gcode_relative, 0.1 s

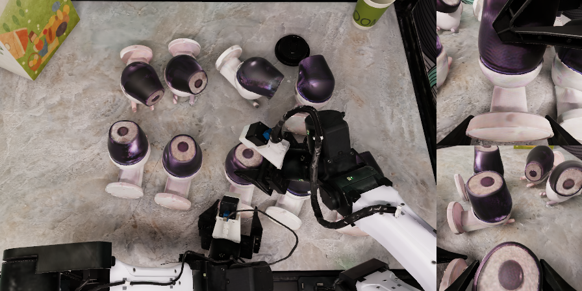R 252 -99 118, 33 76 -56, 92 -40 0, 68. L 166 -79 45, 87 -26 -42, -23 -97 12, 78. Camera -1 -21 828, 37 -3 -93, -1 -100 2

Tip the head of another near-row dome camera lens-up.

T1 G91 G1 X0.0 Y0.4 Z0.4 A0.0 B0.0 C0.0 S48.2
T2 G91 G1 X0.0 Y0.0 Z0.0 A0.0 B0.0 C0.0 S60.2
